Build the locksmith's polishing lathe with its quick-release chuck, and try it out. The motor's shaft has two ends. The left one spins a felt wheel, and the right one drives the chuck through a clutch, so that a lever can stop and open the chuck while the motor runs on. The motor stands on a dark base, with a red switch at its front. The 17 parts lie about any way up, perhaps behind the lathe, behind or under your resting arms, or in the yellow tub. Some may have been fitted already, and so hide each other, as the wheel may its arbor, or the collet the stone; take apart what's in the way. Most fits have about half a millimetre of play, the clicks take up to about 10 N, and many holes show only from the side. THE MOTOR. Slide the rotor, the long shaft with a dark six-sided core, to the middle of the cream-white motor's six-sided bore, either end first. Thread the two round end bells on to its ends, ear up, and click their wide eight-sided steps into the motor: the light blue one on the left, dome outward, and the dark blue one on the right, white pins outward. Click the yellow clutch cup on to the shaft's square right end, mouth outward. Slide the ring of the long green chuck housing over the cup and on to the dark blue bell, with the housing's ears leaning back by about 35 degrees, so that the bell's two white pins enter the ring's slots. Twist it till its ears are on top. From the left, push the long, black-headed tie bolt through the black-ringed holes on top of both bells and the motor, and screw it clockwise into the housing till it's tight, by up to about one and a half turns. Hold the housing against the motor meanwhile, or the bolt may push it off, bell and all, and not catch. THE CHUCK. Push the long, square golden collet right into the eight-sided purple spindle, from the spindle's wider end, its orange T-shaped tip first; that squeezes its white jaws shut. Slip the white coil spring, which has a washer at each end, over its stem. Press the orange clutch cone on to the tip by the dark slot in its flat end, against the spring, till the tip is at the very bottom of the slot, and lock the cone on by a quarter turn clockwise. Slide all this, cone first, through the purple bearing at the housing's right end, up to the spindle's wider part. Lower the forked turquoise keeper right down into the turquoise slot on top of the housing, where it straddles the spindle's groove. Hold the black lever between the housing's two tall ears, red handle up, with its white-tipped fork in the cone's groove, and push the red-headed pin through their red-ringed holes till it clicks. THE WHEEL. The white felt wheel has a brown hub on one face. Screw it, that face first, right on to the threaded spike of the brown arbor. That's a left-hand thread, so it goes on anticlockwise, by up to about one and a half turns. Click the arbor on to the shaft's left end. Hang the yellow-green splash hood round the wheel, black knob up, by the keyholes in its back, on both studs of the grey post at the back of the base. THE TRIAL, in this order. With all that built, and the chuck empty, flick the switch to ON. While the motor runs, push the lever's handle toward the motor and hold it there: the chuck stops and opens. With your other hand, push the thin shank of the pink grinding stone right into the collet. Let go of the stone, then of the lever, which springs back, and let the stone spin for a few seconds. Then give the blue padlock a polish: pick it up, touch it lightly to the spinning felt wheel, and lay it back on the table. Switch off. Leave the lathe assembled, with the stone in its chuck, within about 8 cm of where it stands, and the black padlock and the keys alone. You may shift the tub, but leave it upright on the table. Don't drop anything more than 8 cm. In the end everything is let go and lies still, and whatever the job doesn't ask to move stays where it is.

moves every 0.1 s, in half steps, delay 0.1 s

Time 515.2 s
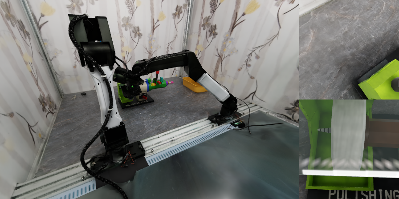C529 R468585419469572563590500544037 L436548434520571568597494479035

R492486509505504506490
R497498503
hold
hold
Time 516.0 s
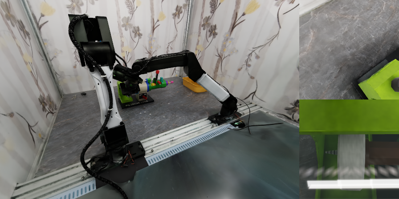C529 R466583421468569565591502542037 L436548434520571568597494479035

hold
hold
hold
hold
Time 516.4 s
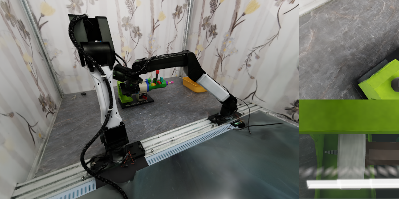C529 R467583421469569565591502542037 L436548434520571568597494479035

hold
hold
hold
hold
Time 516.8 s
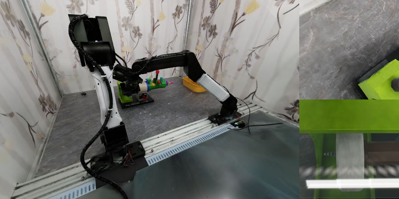C529 R467583421469569565591501542037 L436548434520571568597494479035

hold
hold
hold
hold
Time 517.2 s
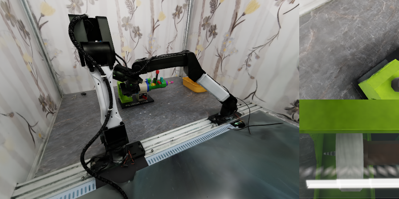C529 R467583421469569565591501542037 L436548434520571568597494479035

hold
hold
hold
hold
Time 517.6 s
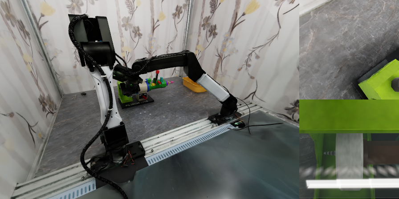C529 R467583421469569565591501542037 L436548434520571568597494479035

hold
hold
hold
hold
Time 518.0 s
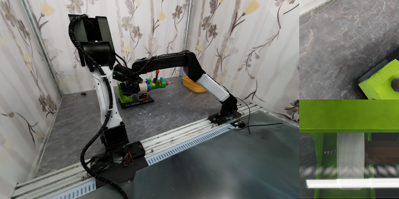C529 R467583420469569565591501542037 L436548434520571568597494479035

hold
hold
hold
hold
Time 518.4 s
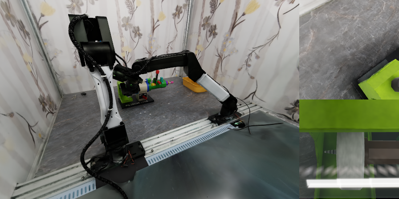C529 R467583420469569565591502542037 L436548434520571568597494479035

hold
hold
hold
hold
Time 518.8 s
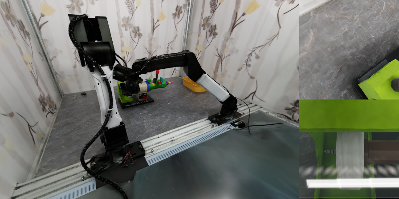C529 R467583420469569565591502542037 L436548434520571568597494479035

hold
hold
hold
hold
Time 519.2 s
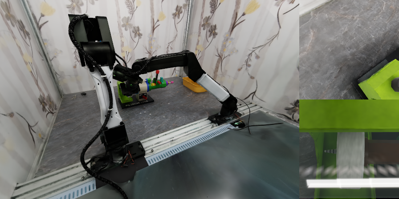C529 R467583420469569565591502542037 L436548434520571568597494479035

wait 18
R499500506
R496500511
R495500512
R493500516
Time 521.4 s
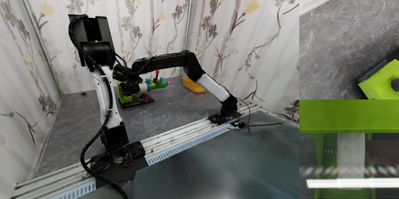C529 R466583421468569565591502542037 L436548434520571568597494479035

R494502515
R496504514
R499504511
R502506509
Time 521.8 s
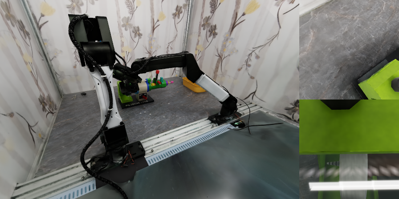C529 R465583423468569565591503541037 L436548434520571568597494479035

R502504509
R501504507
R502504506
R504506505
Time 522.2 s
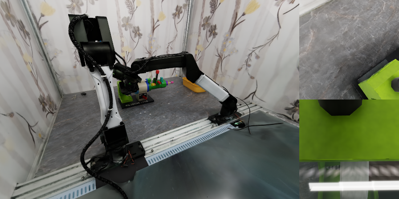C529 R465583423468569565591503541037 L436548434520571568597494479035

R505506503
R505506503
R505506503
R504506502
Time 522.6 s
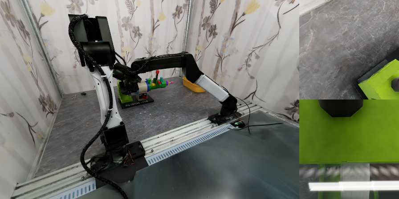C529 R465583424468569565591503542037 L436548434520571568597494479035

R504504502
R503504503
R501504502
hold
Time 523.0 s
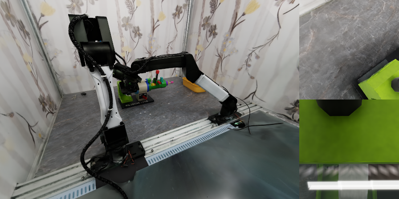C529 R465583424468570564591502542037 L436548434520571568597494479035

hold
hold
hold
hold
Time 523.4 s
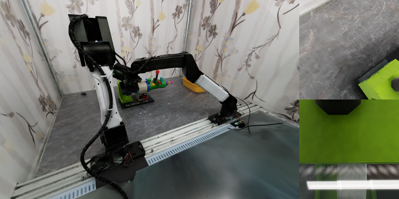C529 R465584424469570564591502542037 L436548434520571568597494479035

hold
hold
hold
hold
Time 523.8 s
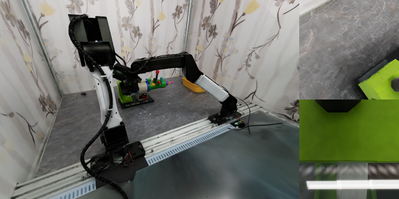C529 R465584424469570564591502542037 L436548434520571568597494479035

hold
hold
hold
hold
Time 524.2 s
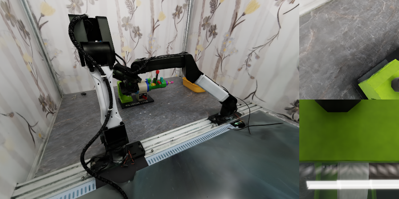C529 R465584424469570564591502542037 L436548434520571568597494479035

hold
hold
hold
hold
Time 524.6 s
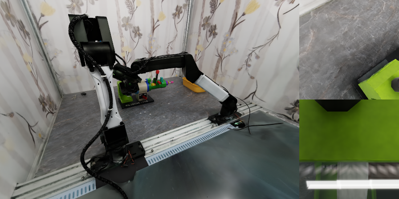C529 R465584424469570564591502542037 L436548434520571568597494479035

hold
hold
hold
hold
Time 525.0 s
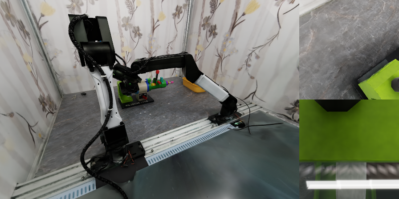C529 R465584424469570564591501542037 L436548434520571568597494479035

hold
hold
hold
hold
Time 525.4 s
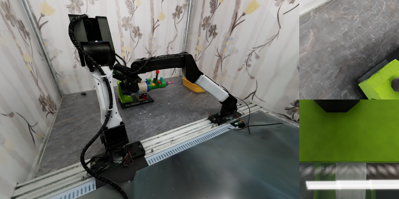C529 R465584424469570565591501542037 L436548434520571568597494479035

hold
hold
hold
hold
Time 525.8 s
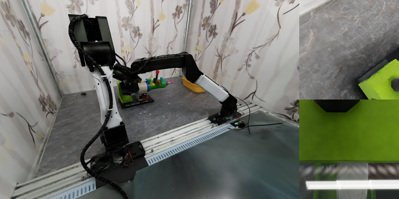C529 R465584424469570565591501542037 L436548434520571568597494479035

hold
hold
hold
hold
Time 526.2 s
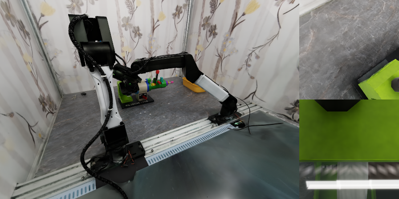C529 R465584424469570565591501542037 L436548434520571568597494479035

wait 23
R500500503
R499500506
R499498506
R499500508
R499500508
R499500508
R499500508
R501500510
R499500508
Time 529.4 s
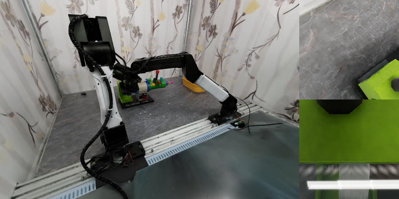C529 R465584424468570564591502542037 L436548434520571568597494479035

R499500508
R499500508
R501498507
R501496507
R501496507
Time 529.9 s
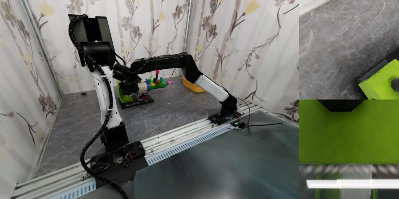C529 R465584424469570564590501543037 L436548434520571568597494479035

R501494507
R501494507
R501494507
R499494506
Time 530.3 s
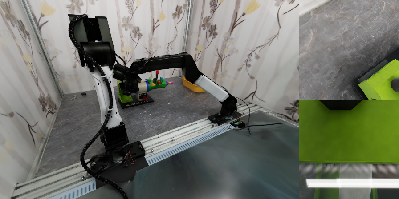C529 R465584424469571563590501543037 L436548434520571568597494479035

R499494506
R499494508
R498492507
R499494506
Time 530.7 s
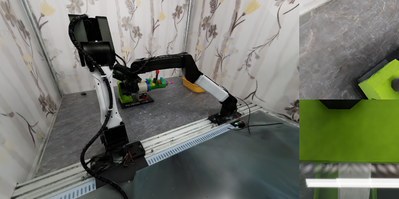C529 R465585424469571563590501543037 L436548434520571568597494479035

R499494506
R498494507
R498494507
R498494507
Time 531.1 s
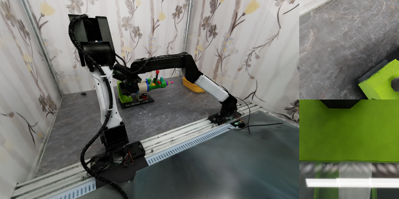C529 R465585424469571563590501543037 L436548434520571568597494479035

R499494506
R499494506
R499494506
R499494506
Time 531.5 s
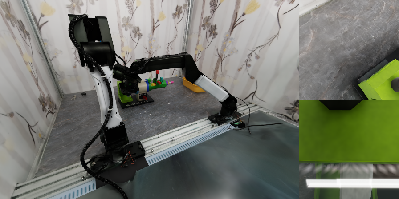C529 R465584424469571564590501543037 L436548434520571568597494479035

R499494506
R499496506
R501496504
R501496504
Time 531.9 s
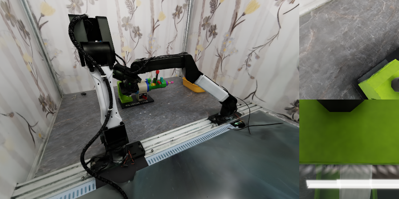C529 R465584424469570564590501543037 L436548434520571568597494479035

R499496506
R499496506
R499496506
R499496506
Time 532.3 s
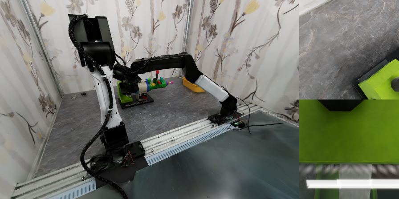C529 R465584424469570564590501543037 L436548434520571568597494479035

R501496504
R499496506
R499496506
R499496506
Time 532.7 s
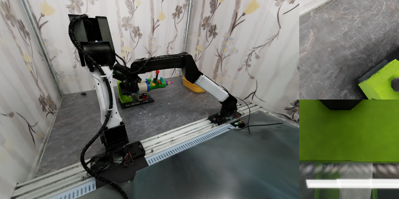C529 R465584424469570564590501543037 L436548434520571568597494479035

R499496506
R499496506
R501496504
R499496506
R499496506
R499496506
R499496506
R501496504
R501496504
R501496504
R501496504
R500496503
R501496502
R503496497
R503496497
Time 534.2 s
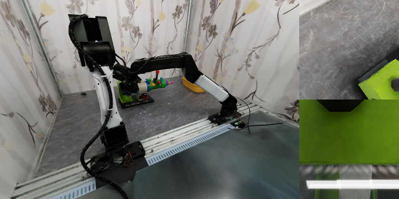C529 R465585424469570564590501543037 L436548434520571568597494479035

R503494497
R502490499
R500490497
R500490497
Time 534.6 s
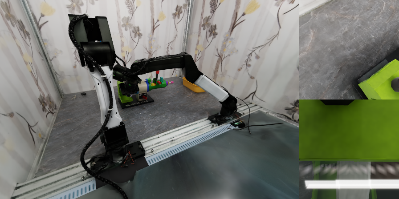C529 R465585424469570564591501542037 L436548434520571568597494479035

R500488497
R500490497
R502490499
R502488499
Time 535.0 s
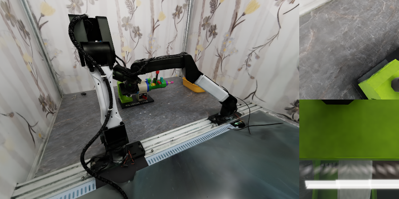C529 R465585424469570564591501542037 L436548434520571568597494479035

R502488499
R502488499
R502488499
R502488499
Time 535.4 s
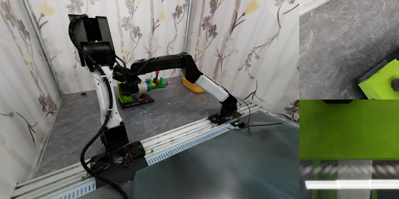C529 R465586424469570565591501542037 L436548434520571568597494479035

R502486499
R502486499
R502486499
R502486499
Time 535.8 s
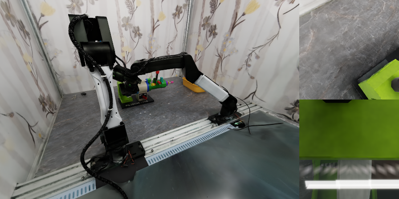C529 R465586424469570565591501542037 L436548434520571568597494479035

R502488499
R500488497
R500486497
R500488497
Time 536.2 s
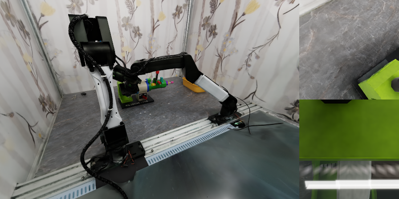C529 R465586424470570565591501542037 L436548434520571568597494479035

R500488497
R500488497
R500488497
R500488497
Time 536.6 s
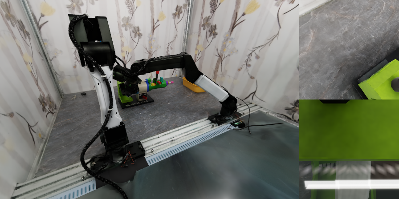C529 R465586424470570565591500542037 L436548434520571568597494479035

R497488497
R499486498
R499486498
R497486497
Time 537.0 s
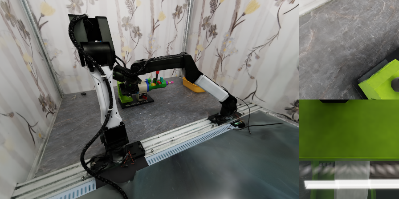C529 R465586424470570564591500542037 L436548434520571568597494479035

R499486498
R499486498
R497486497
R499490498
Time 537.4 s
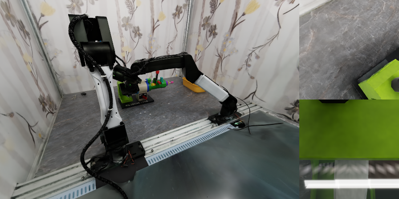C529 R465585424469570564591501542037 L436548434520571568597494479035

R499496498
hold
hold
R499504498
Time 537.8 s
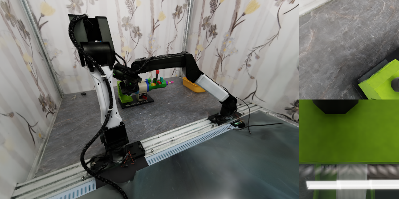C529 R465584424469570565591502542037 L436548434520571568597494479035

R499504498
R499504498
R499504498
R499504498
